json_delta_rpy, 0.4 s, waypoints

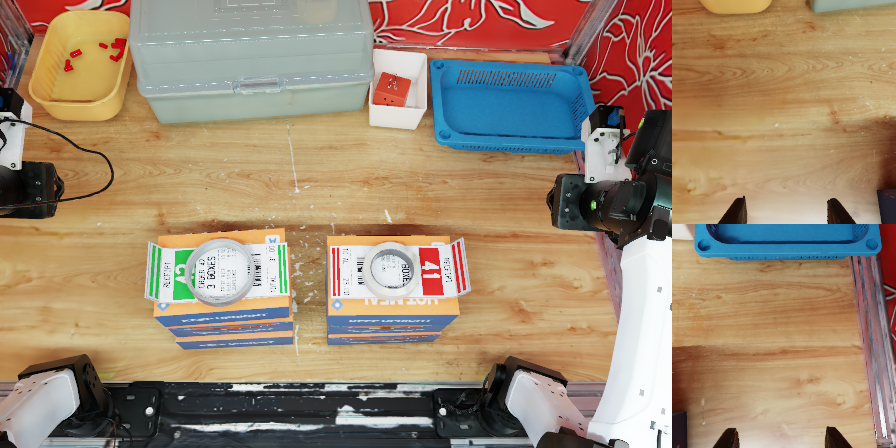R 236 -361 242, 56 -6 -83, -7 -100 3, 42. L 245 339 234, 55 0 -83, -1 -100 -1, 40. Camera -128 -16 852, 47 -4 -88, -1 -100 5

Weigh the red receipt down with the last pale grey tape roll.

{"right": {"position": {"x": 2.7, "y": -2.5, "z": -10.2}, "rotation": {"roll": 0.8, "pitch": 1.5, "yaw": -1.1}}, "left": {"position": {"x": 0.0, "y": 0.2, "z": 0.0}, "rotation": {"roll": 0.1, "pitch": 0.0, "yaw": 0.0}}}
